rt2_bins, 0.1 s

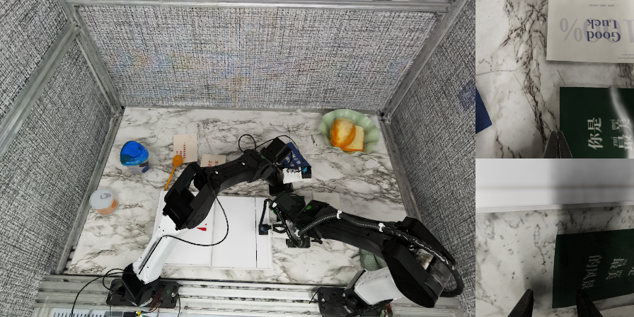R 192 -145 30, 22 -3 -98, 98 1 22, 38. L 346 -142 39, 0 -61 -79, -100 0 0, 0. Camera -132 24 933, 56 2 -83, 4 -100 0

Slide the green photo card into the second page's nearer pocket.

0 128 128 126 128 128 128 145 128 127 124 128 128 128 255
